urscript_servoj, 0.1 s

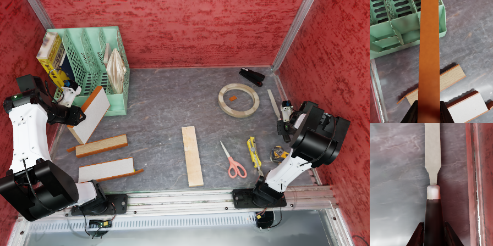R joints -35 98 44 -7 -10 -33, 314 -496 24, 48 -15 -86, -2 -99 17, 22. L joints 25 73 70 -65 21 35, 277 363 216, 46 -17 -87, -27 -96 5, 22. Camera -164 -1 848, 53 -3 -85, -4 -100 1
servoj([-0.6088, 1.7090, 0.7726, -0.1232, -0.1730, -0.5835]) # right
rq_move(194) # right
servoj([0.4302, 1.2722, 1.2217, -1.1322, 0.3652, 0.6074]) # left
rq_move(193) # left

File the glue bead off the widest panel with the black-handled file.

servoj([-0.6110, 1.7233, 0.7520, -0.1010, -0.2107, -0.5843]) # right
rq_move(255) # right
servoj([0.5318, 1.2984, 1.2605, -1.0248, 0.3719, 0.5600]) # left
rq_move(255) # left
